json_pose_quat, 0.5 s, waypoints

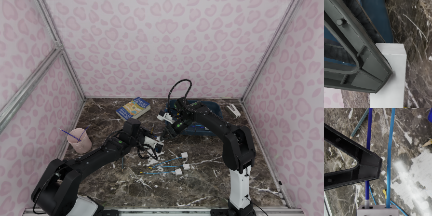R 324 6 149, -23 71 -66, 61 -43 -67, 24. L 339 60 145, 55 -60 -59, -55 27 -79, 3. Camera -133 39 890, 66 -3 -75, -2 -100 3
{"right": {"position": [0.324, 0.006, 0.149], "rotation": [0.410, -0.844, -0.344, -0.031], "gripper": 0.024}, "left": {"position": [0.339, 0.060, 0.145], "rotation": [0.115, -0.414, 0.789, -0.439], "gripper": 0.003}}

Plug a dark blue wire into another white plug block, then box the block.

{"right": {"position": [0.322, 0.004, 0.148], "rotation": [0.405, -0.848, -0.340, -0.023], "gripper": 0.012}, "left": {"position": [0.342, 0.066, 0.143], "rotation": [0.119, -0.421, 0.789, -0.430], "gripper": 0.005}}
